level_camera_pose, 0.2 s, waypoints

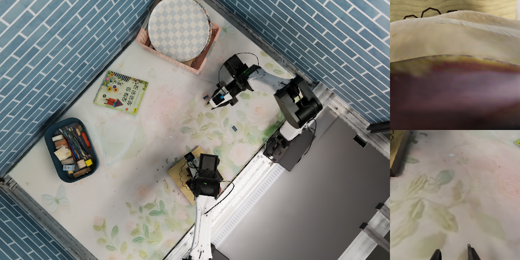R 65 1221 217, -71 52 -47, -60 -10 80, 24. L 30 1191 -76, -1 100 4, 84 -1 54, 74. Camera 1283, 0 100 9, 100 0 0
R516805304429552453440490580024 L507798231499600504584499554074

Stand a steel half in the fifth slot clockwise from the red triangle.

R516807314423549460450491586023 L507799233497600505583500555034
